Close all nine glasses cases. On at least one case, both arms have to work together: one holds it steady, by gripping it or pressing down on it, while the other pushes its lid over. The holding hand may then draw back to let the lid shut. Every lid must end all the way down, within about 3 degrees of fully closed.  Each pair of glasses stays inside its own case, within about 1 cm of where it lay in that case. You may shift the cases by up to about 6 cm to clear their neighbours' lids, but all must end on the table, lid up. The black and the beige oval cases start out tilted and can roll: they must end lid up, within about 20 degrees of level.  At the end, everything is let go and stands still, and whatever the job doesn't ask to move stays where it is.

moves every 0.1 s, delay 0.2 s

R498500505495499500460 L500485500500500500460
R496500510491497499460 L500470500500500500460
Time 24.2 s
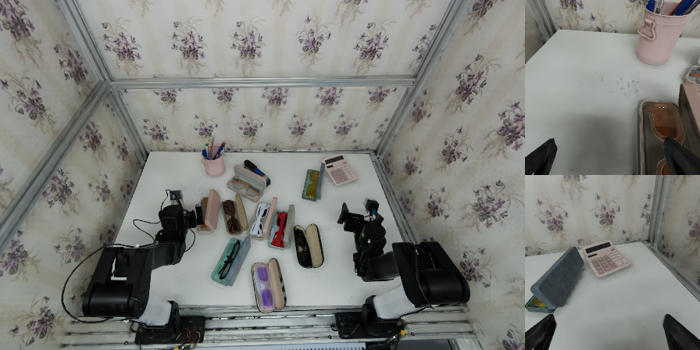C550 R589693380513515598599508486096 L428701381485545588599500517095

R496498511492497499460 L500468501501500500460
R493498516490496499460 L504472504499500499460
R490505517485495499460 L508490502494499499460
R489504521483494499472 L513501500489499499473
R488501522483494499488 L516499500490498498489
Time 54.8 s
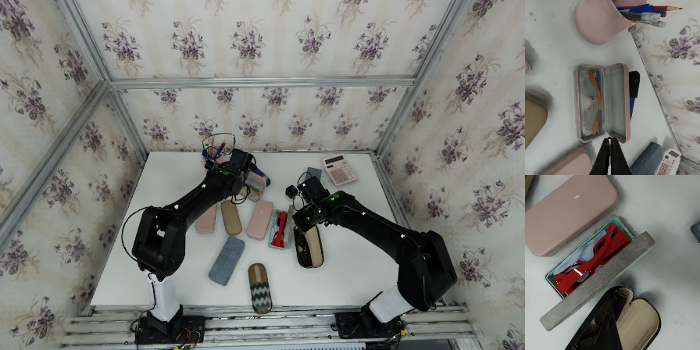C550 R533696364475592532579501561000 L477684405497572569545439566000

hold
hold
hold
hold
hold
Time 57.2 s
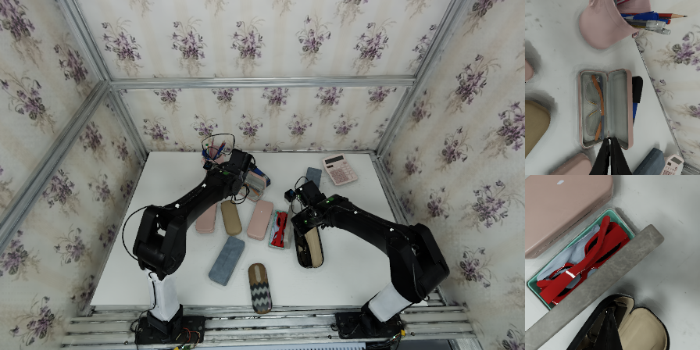C550 R533704366477593530580500560000 L476685405494572569544440567000

R472499507503500502500
R473499508
R474501507
R474502507
R479493505
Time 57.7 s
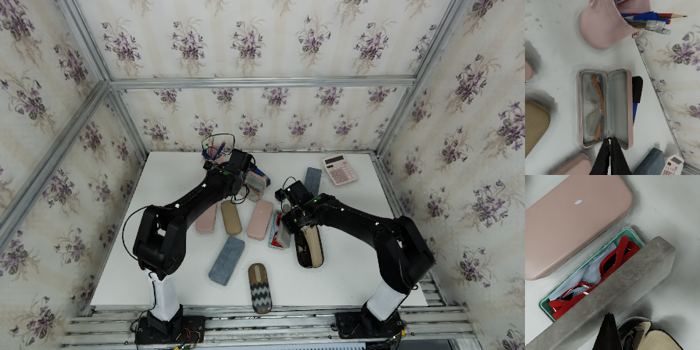C550 R524706368477592531580500561000 L476685405494572569544440567000

R484484503
R504478496504497504500
R521478488507491508500
R524485484506491507500
R527484485508489509500 L509502508
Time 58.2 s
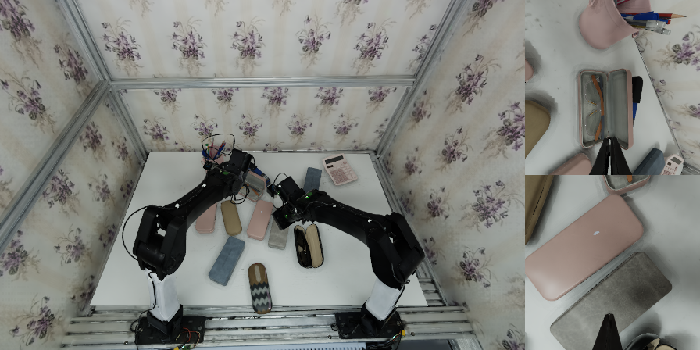C550 R519703370474591533579500561000 L476685405494572569544440567000

R523484487510487511500 L517505515
R527489482510485512500 L523508520
R531489482511484512500 L526522523
R528489482512482513500 L528532523495499503500
R526491481512481513500 L526533524495498503500
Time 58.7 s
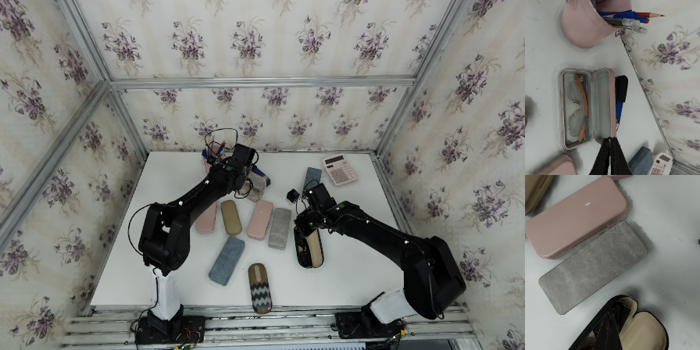C550 R534699364463585537574503568000 L481681411497569572544436563000

R526493479512481513500 L525532523496497503500
R523494479512480513500 L523530522496497503500
R520495478512481512500 L520529520497497503500
R511495481510482510500 L514527514496497504500
R506496481509483510500 L509527509495497504500
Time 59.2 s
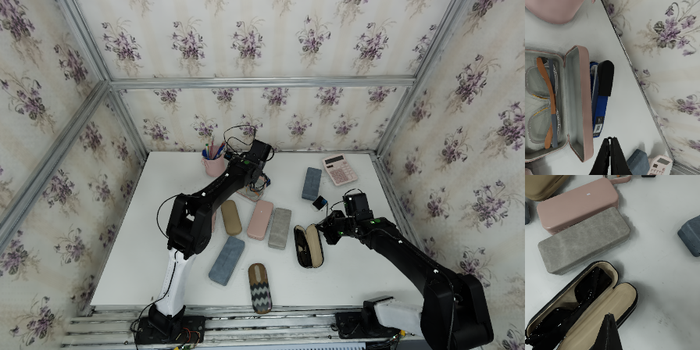C550 R550697359448575541565504576000 L494687422499570572544436563000

R504498481507484509500 L507525508495496504500
R504500480505486508500 L506524507496496504500
R502500480504487507500 L504525505496497505500
R499500481504488507500 L502527502495497505500
R499502482503490507500 L502526502495497505500
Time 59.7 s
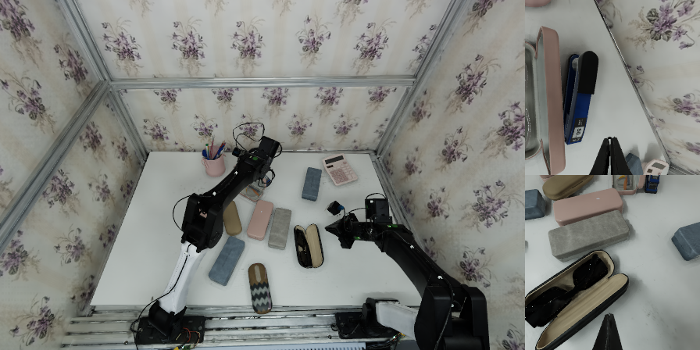C550 R557695357437566541555501583000 L500689428499569572544435563000

R499503482502491507500 L502524503495497504500
R499503483501492507500 L501525502495497504500
R499503484500492507500 L501526501495497505500
R496503485499493506500 L499526499495497505500
R494502486499494505500 L498526497495497505500
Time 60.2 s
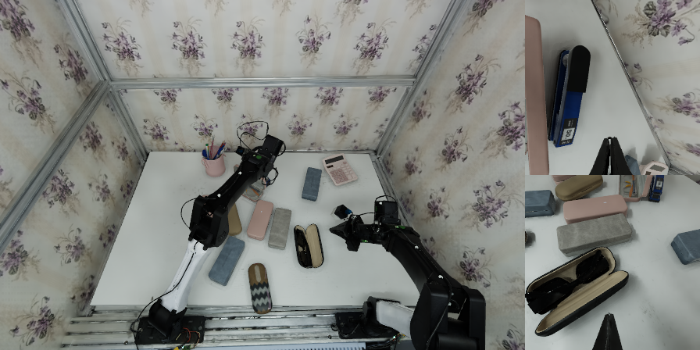C550 R560695355432562540550499587000 L503690431499569572543435563000

R492500488499495505500 L495525495495497505500
R493500489499496505500 L495523496496497504500
R494500490499497505500 L495522497496497504500
R494500491499497504500 L495522497496497504500
R495501492499498504500 L496520498496498504500
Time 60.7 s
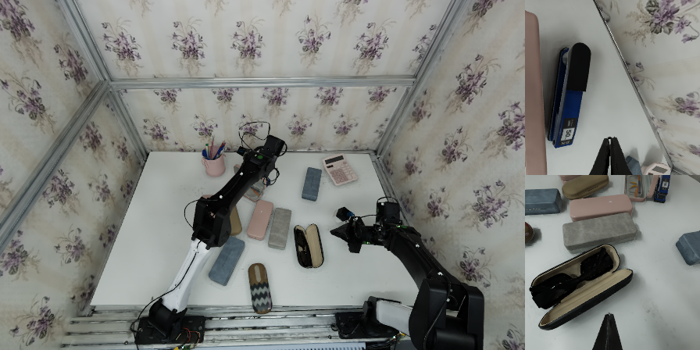C550 R561695354430561538547499588000 L503691431498570571544436564000

R496501493499498503500 L498517498497499503500
R498501496 L499508499
R499499498
L500496500
L500496500
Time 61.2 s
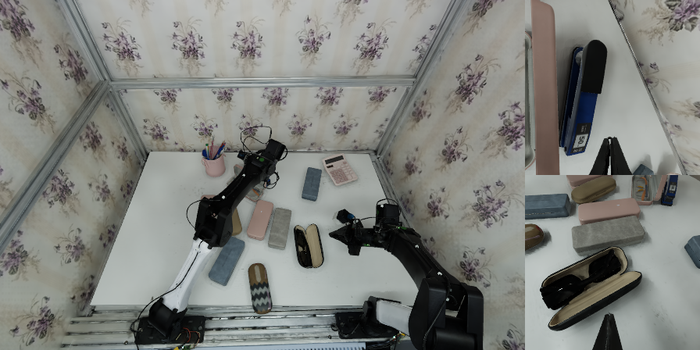C550 R559696351427558535544502590000 L502698431494573569545441567000

L500497500
L500497500
L500496500
L501493501
L501492502
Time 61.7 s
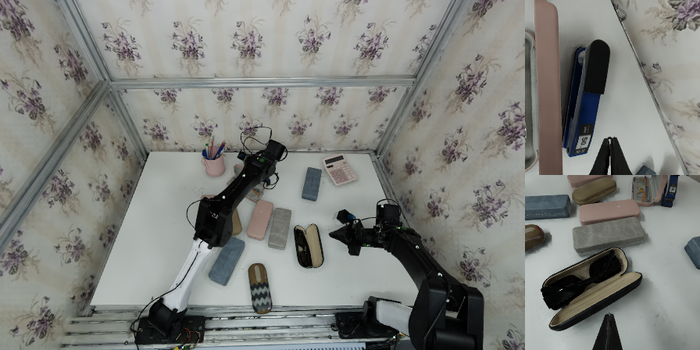C550 R559695351427558535544502590000 L502699430493573568545442567000

L501491502
L501492502
L501492501
L501492501
L501493501
L500493500
L500494500
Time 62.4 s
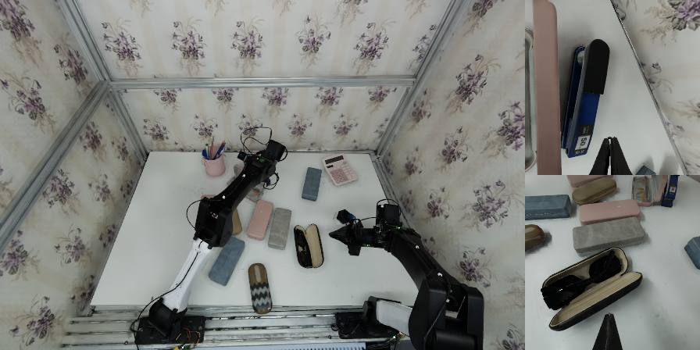C550 R559695351427558535544502590000 L502699430494573568545441567000

L500494500
L501496500
hold
L500503500
L500504500
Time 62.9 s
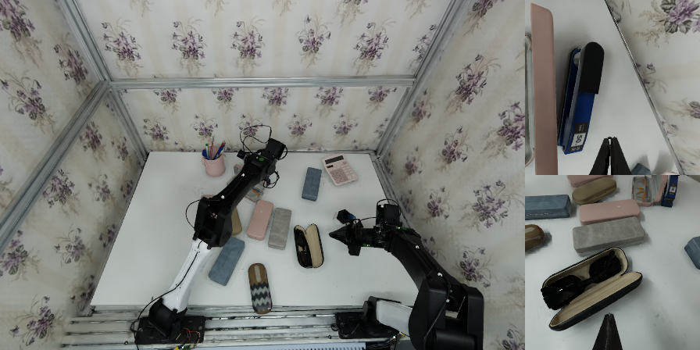C550 R559695351427558535544502590000 L502696431494572569545440566000

R500514499 L502511498
R499528498 L504518497
R500540499 L503525496
R500543504 L502524497
R502532509504500499500 L502515500
R501526512506500498500 L497503496503499498500
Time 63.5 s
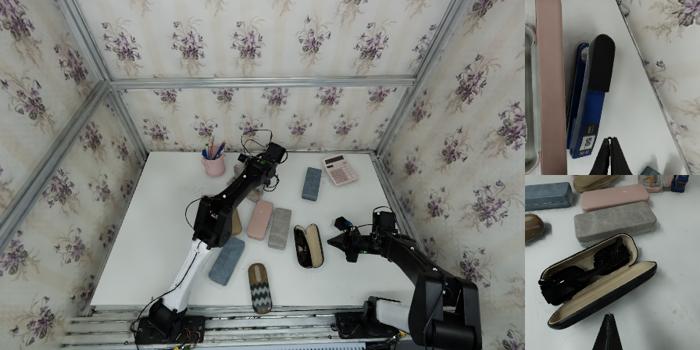C550 R559707348426559532544507589000 L502704429493574567546443568000

R499523513507501498500 L493495490503499498500
R493516511506501498500 L488492483503499498500
R488507509505501499500 L487492481503499498500
R485492511505500499500 L486497480502499498500
R486485510504501499500 L486500480
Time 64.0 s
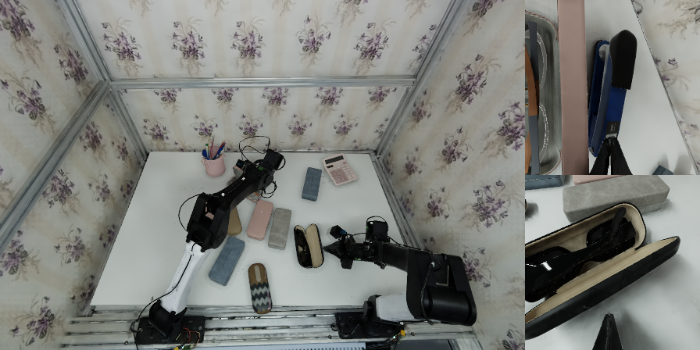C550 R557716348426559533544506589000 L500705424494573568546442567000

R486481509503502499500 L486503479
R484481507502502499500 L486505478
R481483506 L486506478
R479485507500503499500 L486507479
R476486508500504499500 L490497485
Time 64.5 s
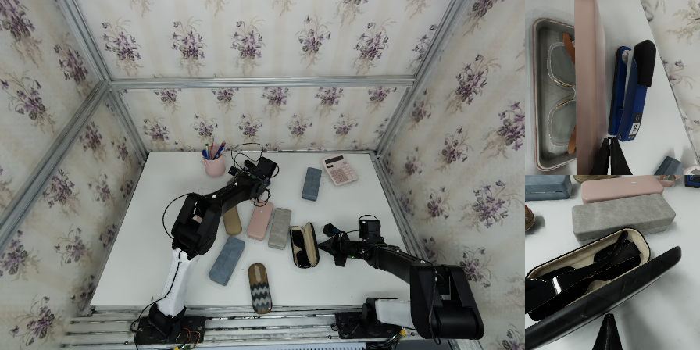C550 R551711348426558534543502590000 L494705414494573568546442567000

R474487510501504499500 L494487490
R473487511501504499500 L498483496
R473486512502505500500 L498486497
R480479514503506500500 L497491497
R486471516504506501500 L497492497
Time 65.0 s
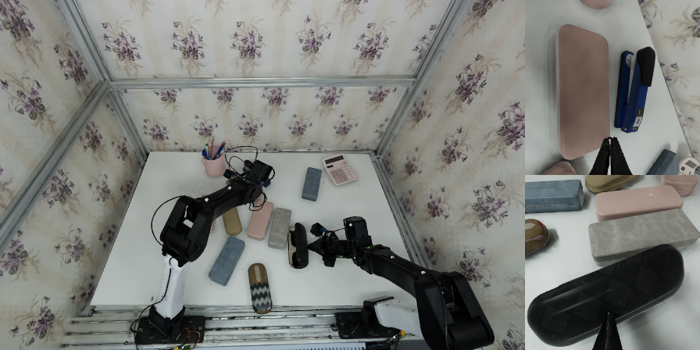C550 R540709346426560530541504591000 L491700410495571570545439565000

R493464518505505501500 L498489497
R496464514504504500500 L499486498
R498473509502503499500 L499489497
R498481505 L498493497
R499486504 L498497497
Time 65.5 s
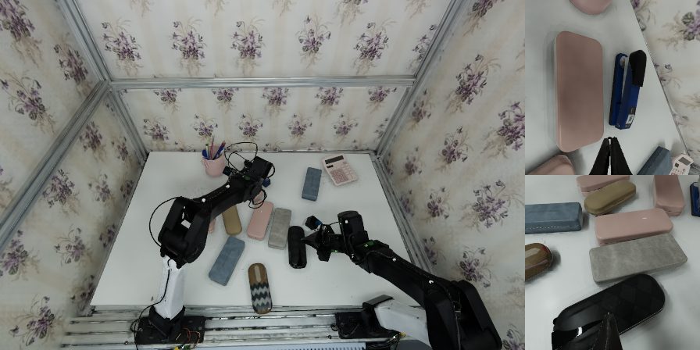C550 R536700348427559534544502590000 L491696410495571570545439565000

R498486505 L498498497
R498483506 L499498498
R497482507503501500500 L499497499
R497485507503501500500 L499497499
R497488507503501500500 L499498499
